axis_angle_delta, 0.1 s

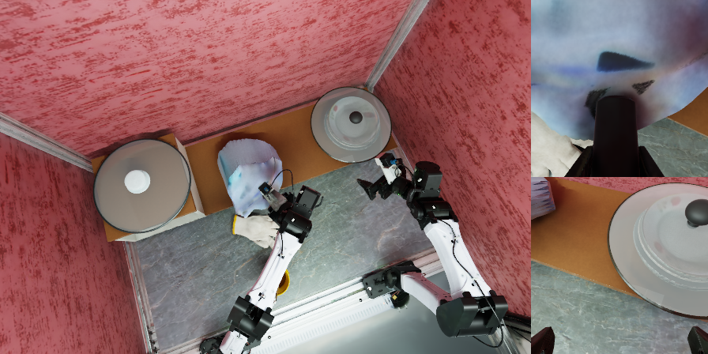R 364 -333 196, 74 27 -62, 34 -94 0, 97. L 388 -6 145, 53 13 -84, 40 -91 12, 33. Camera 250 77 1064, 25 -8 -97, -34 -94 -1

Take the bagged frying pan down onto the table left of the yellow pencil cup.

right gripper: 9.7
left position: 0.1 0.4 3.4; rotation: -0.21 -0.97 0.10 4.8; gripper: 0.0
